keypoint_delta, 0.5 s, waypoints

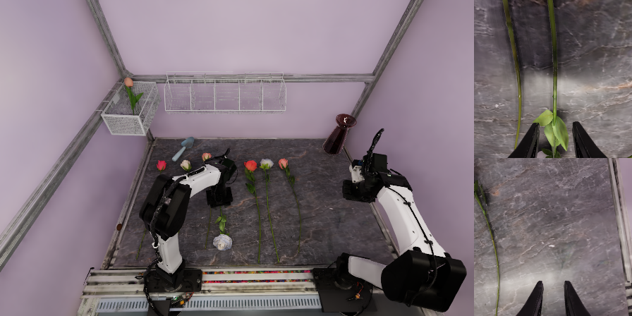R 442 692 420, 8 91 40, 99 -1 -17, 24. L -65 809 427, 1 100 -3, 98 0 19, 35. Camera 866, 1 75 66, 100 -1 0

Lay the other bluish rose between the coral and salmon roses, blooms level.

R500500500495500500504500499 L501525496498500505490498503
